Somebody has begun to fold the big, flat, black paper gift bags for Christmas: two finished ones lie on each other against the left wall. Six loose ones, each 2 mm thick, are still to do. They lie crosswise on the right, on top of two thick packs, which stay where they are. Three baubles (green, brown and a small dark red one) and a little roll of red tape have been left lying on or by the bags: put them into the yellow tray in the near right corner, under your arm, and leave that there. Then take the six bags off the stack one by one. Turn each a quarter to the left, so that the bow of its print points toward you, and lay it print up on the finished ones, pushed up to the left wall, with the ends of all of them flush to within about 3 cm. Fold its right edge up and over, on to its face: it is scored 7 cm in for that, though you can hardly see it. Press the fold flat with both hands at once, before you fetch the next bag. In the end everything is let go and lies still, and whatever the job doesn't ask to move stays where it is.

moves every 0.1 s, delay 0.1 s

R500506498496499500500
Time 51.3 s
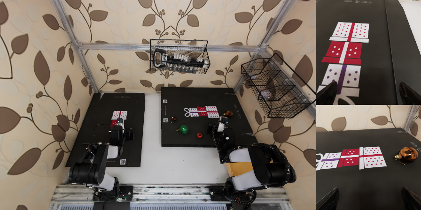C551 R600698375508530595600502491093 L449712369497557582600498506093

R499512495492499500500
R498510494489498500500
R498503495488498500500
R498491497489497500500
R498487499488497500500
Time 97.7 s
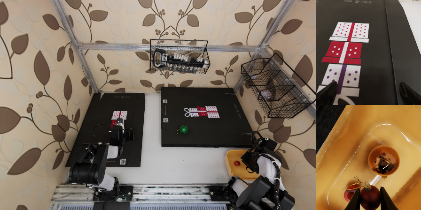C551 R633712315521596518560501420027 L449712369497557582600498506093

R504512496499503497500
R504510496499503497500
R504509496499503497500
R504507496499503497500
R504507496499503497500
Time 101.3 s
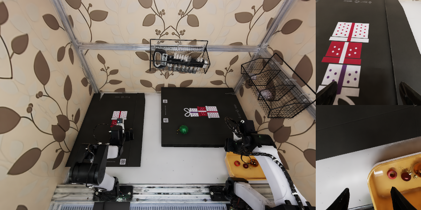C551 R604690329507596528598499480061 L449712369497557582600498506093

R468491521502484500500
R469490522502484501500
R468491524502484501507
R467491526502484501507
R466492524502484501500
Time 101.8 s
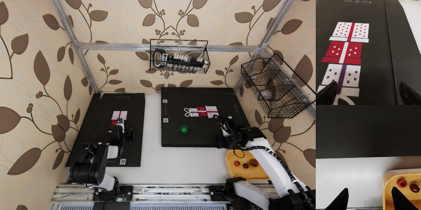C551 R593689335501596528600499499066 L449712369497557582600498506093

R464492526502482501500
R463493526502481501500
R463493526502482502500
R461494527502481502507
R459494528502480502507
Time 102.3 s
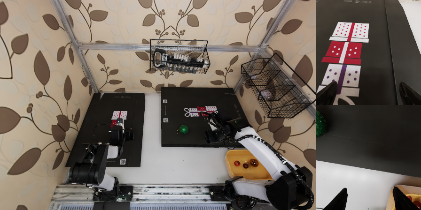C551 R581688343497596528598498520069 L449712369497557582600498506093

R459494527501480502500
R458495528501480502505
R458495527501480502505
R459496526501480502500
R461498524501481503500
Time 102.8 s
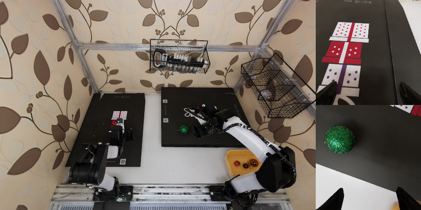C551 R567688353491596526592497540079 L449712369497557582600498506093

R464500521501482503500
R467500518500484502500
R471500515500485502500
R475499512500487502500
R480501509500489502506
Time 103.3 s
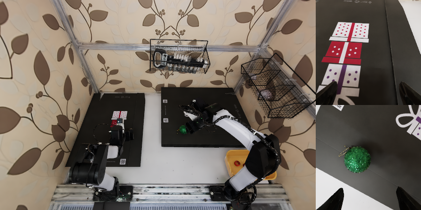C551 R557689361487596525584498554079 L449712369497557582600498506093

R482502507500490502505
R482503506500491502500
R482503506500492502500
R482503507500492503500
R483502507500492503500
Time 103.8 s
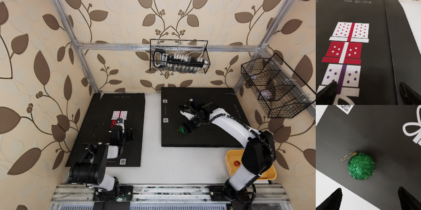C551 R553690363485596524580497560084 L449712369497557582600498506093

R485502506499493503500
R486500505500494502500
R488499503500495502500
R489499502500496502500
R490499502500496502500
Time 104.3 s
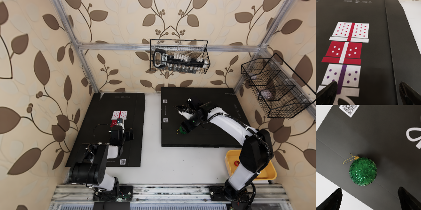C551 R551691364484596523578498562084 L449712369497557582600498506093

R490499502500496502500
R492499502499496502500
R495500501499497501500
R497500500
hold
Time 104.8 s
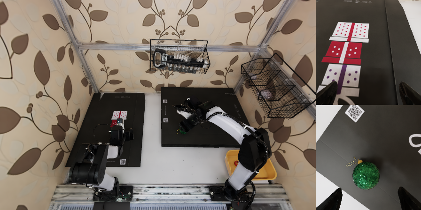C551 R549691365482596523576499565084 L449712369497557582600498506093

R501500498
R501500498
R501501498
hold
hold
hold
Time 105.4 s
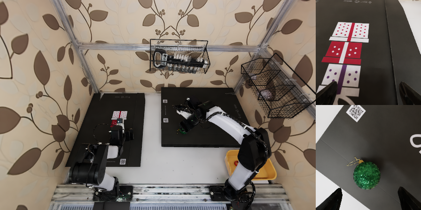C551 R549691365482596522576499566084 L449712369497557582600498506093

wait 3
R498507503501501501500
R495513505
R494522506
R495527505
R496527504
R497521504
R497514504
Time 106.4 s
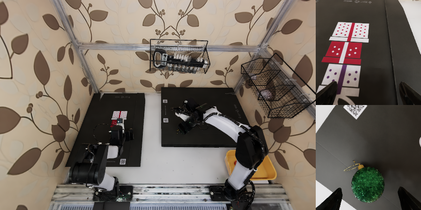C551 R547698365482596521575500566084 L449712369497557582600498506093

R498512503
R499513503
R500515501
R500516500
R500515500499502500500
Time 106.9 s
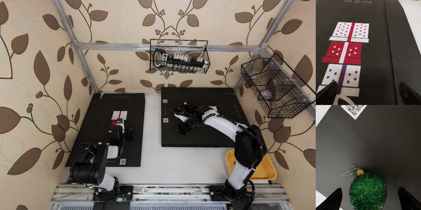C551 R547701366481596522575499566084 L449712369497557582600498506093

R500512500
R500510500500501500495
R500507500500501500495
R501506500500501500490
R501506500500501500490
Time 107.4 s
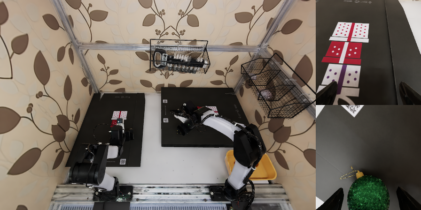C551 R546703366481596522575500566078 L449712369497557582600498506093

R501506500500501500490
R501505499500501500490
R501504499499501500490
R500502500500501500490
R500500501500501500490
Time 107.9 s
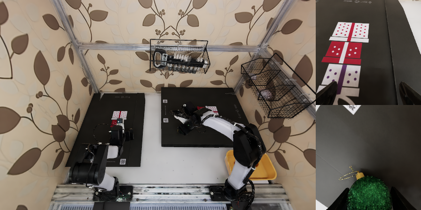C551 R547705366481596522575500566059 L449712369497557582600498506093

R500500500500501500490
R501500500500500500495
R501500500500500500495
R501500500500500499495
R501500500500500499505
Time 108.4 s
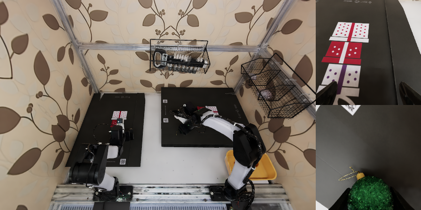C551 R546705366481596522576500565056 L449712369497557582600498506093

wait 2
R505490496498503499500
R508480492496506498500
R514466490499512499500
R517452490502517501500
R527457484504519501500
R534466479504519501500
R541480474502518500500
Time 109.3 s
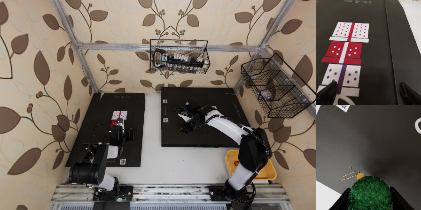C551 R551696362485596524584500554056 L449712369497557582600498506093

R534492479500514499500
R534495480499514499500
R534494480501514500500
R540493475501516500500
R533490481502513500500
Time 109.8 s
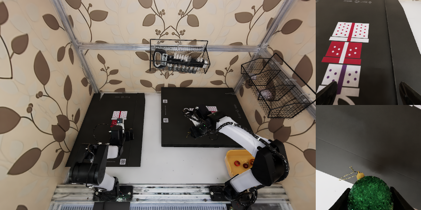C551 R564695352490597524592500539056 L449712369497557582600498506093

R532491481502513500500
R534494479501513500500
R540496473500515500500
R531494480501512500500
R531494479501512499500
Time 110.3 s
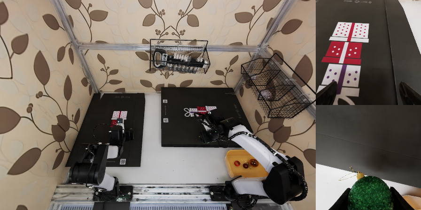C551 R577693344494596526597500523056 L449712369497557582600498506093

R532496477500512499500
R540497471499514499500
R530496477500511499500
R529497475499510499500
R530498474498510499500
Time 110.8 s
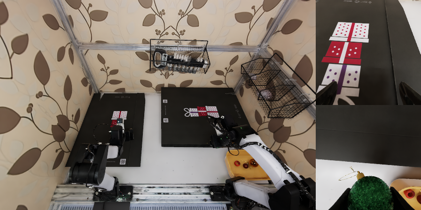C551 R588692337498596527600500508056 L449712369497557582600498506093

R537499468498512500500
R526498474498508500500
R523499473498505500500
R524500471497505500500
R528501468497506501500
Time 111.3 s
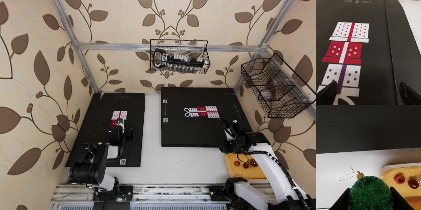C551 R600692329503596526600499492056 L449712369497557582600498506093

R529499465497506501500
R527500464496505501500
R518501472496502501500
R517501473497502501500
R520501474498503502500
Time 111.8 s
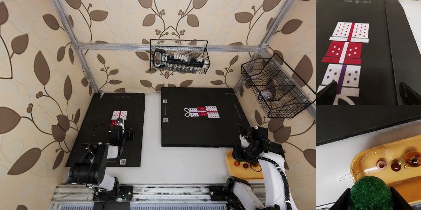C551 R614692318507597523597498476056 L449712369497557582600498506093

R525509471498508502500
R522517472497509502500
R512518480497504502500
R505523491499502501500
R501525500501500500500
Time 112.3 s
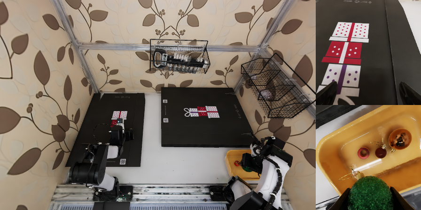C551 R623698307507599515592499460056 L449712369497557582600498506093

R500528502501501500500
R501523504502502499500
R503515505502502498500
R503512505503502498500
R503510503502502498500
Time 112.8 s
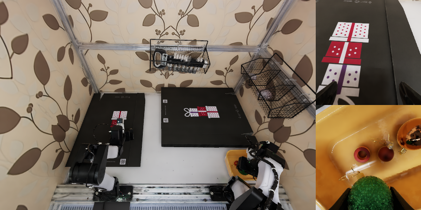C551 R622708306506599513591500459056 L449712369497557582600498506093

R502510502
R502508501
R501508501
R501507501
R501505501
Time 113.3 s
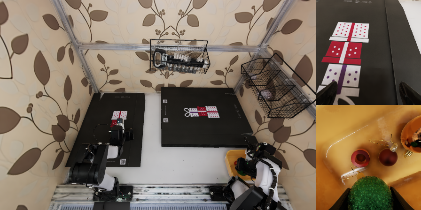C551 R622712306506599513591500458056 L449712369497557582600498506093

R501503501
R501502501
R500502500
R500502499500500500500
R500501499500500500516
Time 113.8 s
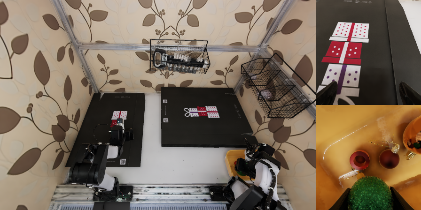C551 R622714307507599514591500458056 L449712369497557582600498506093

R500500500500500500516
R500500500501500500511
hold
hold
hold
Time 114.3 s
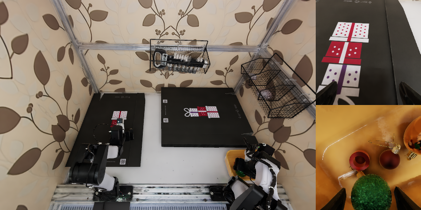C551 R622714307507599513591500458072 L449712369497557582600498506093

hold
hold
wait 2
R494490495498498502500 L503501500498504501500
R489480491496497504500 L507502500496509503500
R493466494497496503500 L509499503496512504492
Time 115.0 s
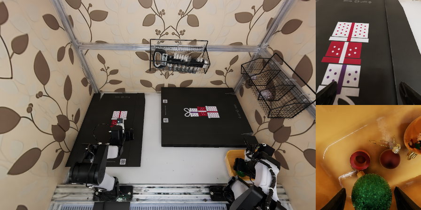C551 R622713306506599513591500459072 L450713369497558581600498505093

R498456499500495500500 L510495507496514504492
R500458501501494500500 L508492508497513504495
R496463505503491498500 L509490510497515505492
R493466509504489497500 L511488511497517505492
R484474518505485496500 L512486514497519506488
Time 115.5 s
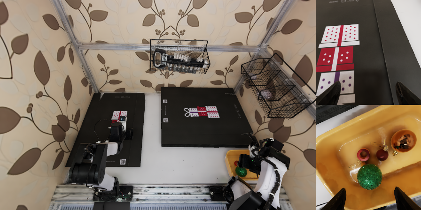C551 R622699308508598517594498465072 L453711372506562579599503490081

R477481526505482496500 L512485514497521506492
R472490530504481496500 L513488512496521506489
R473492532505484495500 L513492510494521506493
R485492525505492495500 L511499504494516504500
R485492527506492494500 L510500503493516504492
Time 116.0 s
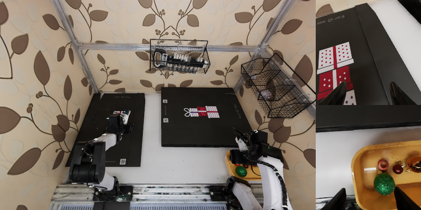C551 R611695317505597525600496496072 L456703379518563576595510469065

R483493530506491494500 L509500503493516504492
R483493528506490494500 L508498505495514504495
R480492529507490494500 L509495506496516504492
R477491531508488493500 L510496506495517504493
R480490527508490494500 L509497505495514503500
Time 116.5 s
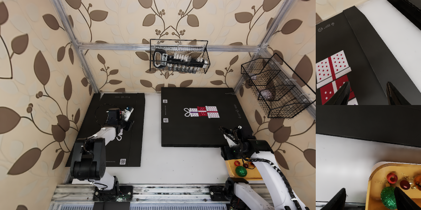C551 R602696324504596527599492515072 L459700382526567570588514454053

R477491527508489493500 L509495506495515503492
R474491527508487492500 L510496504494517504492
R478491524507489493500 L508498503494514503500
R475490524508489493500 L509496504494515503493
R471490523508487492500 L510496503494517503493
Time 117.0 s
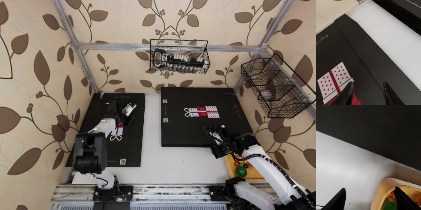C551 R590696330504595531592484537072 L461696387533570563578517440042

R475490520508490494500 L508498503494514502500
R473492520508489493500 L509496503495515502492
R469491519508487492500 L509496503494516503492
R473491517507489493500 L508498502494513502500
R470491518507488493500 L509495504495515502493
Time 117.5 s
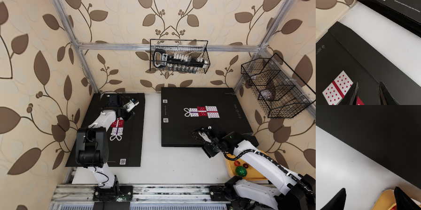C551 R578697334505594534580476555072 L463692392538574556567520428030

R467492518508486492500 L511496502494516503493
R472492516507488493500 L510497502494514502500
R468493516507486493500 L511496502494514502493
R466492516508484492500 L511496501493516502493
R471492515507487493500 L510499500494513501495
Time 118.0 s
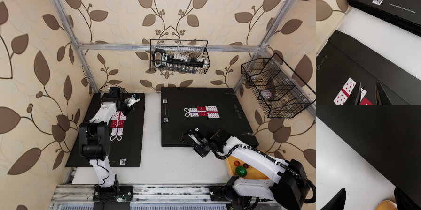C551 R567697336506592538566468568072 L464688397541577549555522419019

R467493515507485493500 L511498500494513501493
R465493516508484492500 L512499498493514501494
R455493517508480490500 L513496503494514501495
R451494517508478490500 L513497502495513500500
R452494518508478490496 L512501495494511500500
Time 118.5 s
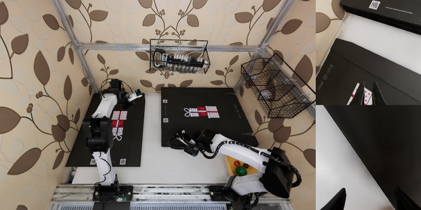C551 R553698339505591542544460580072 L465684403543579543543524413010

R454493517508479490500 L510504492493509499500
R466493514507484492500 L509505491493507498500
R471495513507486493500 L508505492494505498500
R475496512507487494500 L508505493495505498500
R473497512507488494500 L508504494495504497500
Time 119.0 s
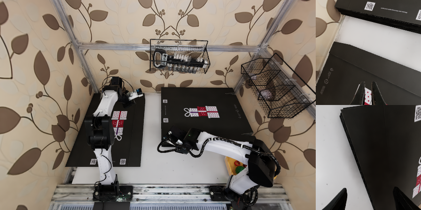C551 R539698342503589546520454587068 L466683403544581539536523410009

R474497512506489495500 L508504495496504497500
R481495510506493496500 L508504495496504497500
R485497509505494497500 L508504495496504497500
R487499508505495497500 L508503496496504497500
R486501508504495497500 L507503497496503498500
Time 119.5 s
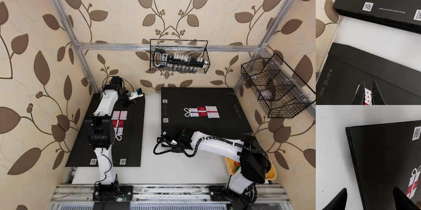C551 R533699344502587548508452587068 L467683403546581537535522409009

R486501509505495497500 L505502497497502499500
R485500509505495498500 L504500498
R485500508505495498500 L503500498499502499500
R486499508504496498500 L502500499
R489497507504497499500 L502501499
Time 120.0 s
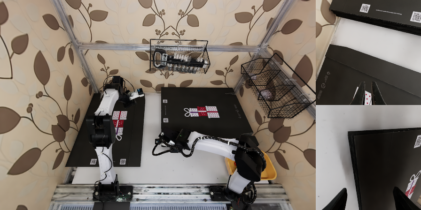C551 R531702345502587549501451587068 L468683403547582534533520408009

R491496506504498499500 L502501499
R493495505504499500500
R493495505504500500500
R493496505504500500500
R494496504503500500500
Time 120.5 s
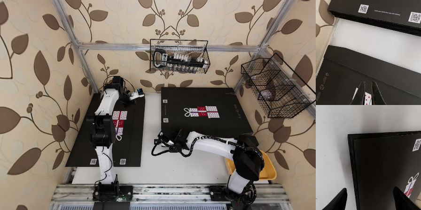C551 R529702346502587550499450587068 L469683403548581533532519407009

R497498503
R499499502
hold
hold
hold
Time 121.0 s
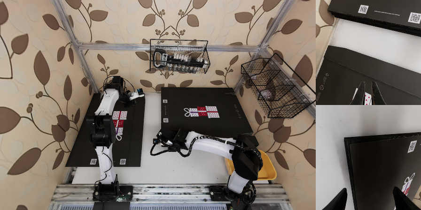C551 R528701347502585552499448585068 L469683403548581533532519407009

hold
R497511500496499501500
R494522500491499501500
R494530502489499502500
R495531503489500502500
R500527502492501502500
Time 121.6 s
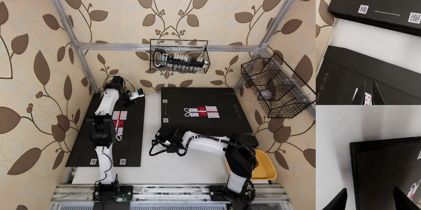C551 R526707347502588547497453588068 L469683403548581533532519407009

R501524500495501502500
R500517500499501502500
R501514502502502502500
R503510496508501501483
R505507490513500500483
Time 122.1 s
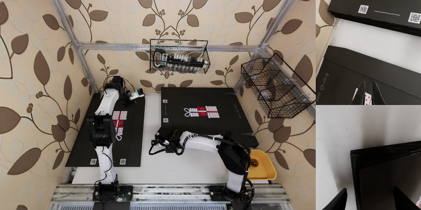C551 R525713349501588547499453588064 L469683403548581533532519407009

R508507480514499499478
R509508469512497498486
R509506469508496498477
R510506472504496498484
R510503482500498497481
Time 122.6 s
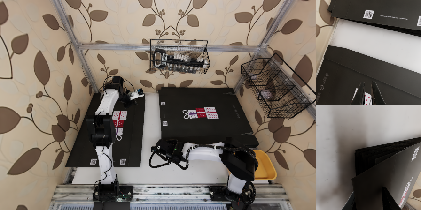C551 R525711344498575566496434575029 L469683403548581533532519407009

R512504488497499496488
R512498494495499496487
R512495496493499496491
R511489498492499496485
R509487499491499497489
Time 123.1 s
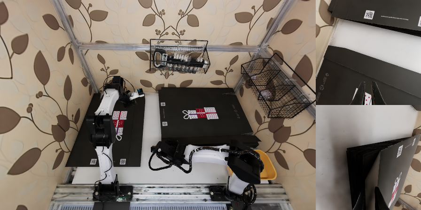C551 R524704344497569572496427569008 L469683403548581533532519407009

R510491495490499497500
R510494492491499497500
R507490492494499498500
R505488494496499499500
R505489495497499499499
